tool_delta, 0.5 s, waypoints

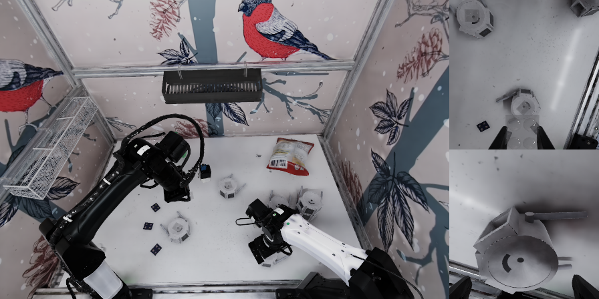R 132 820 239, 2 100 -2, 89 -1 45, 94. L -142 635 356, 28 96 6, 26 -1 -97, 27. Camera 895, -2 76 65, 100 3 0

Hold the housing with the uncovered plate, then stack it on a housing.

R505497546501502500501 L500500500500500500495
